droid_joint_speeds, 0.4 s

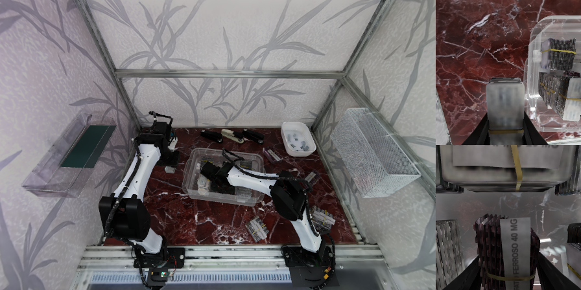R joints 54 127 98 -54 15 61, 296 39 28, 28 -4 -96, -14 -99 0, 65. L joints -4 90 86 -68 1 3, 343 274 187, 30 -4 -95, -14 -99 0, 36. Camera -120 76 883, 63 -1 -77, -1 -100 1

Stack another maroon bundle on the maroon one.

[-0.02, -0.10, 0.29, -0.44, -0.01, -0.06, 0.30, 0.00, 0.00, 0.00, 0.00, 0.00, 0.00, 0.75]
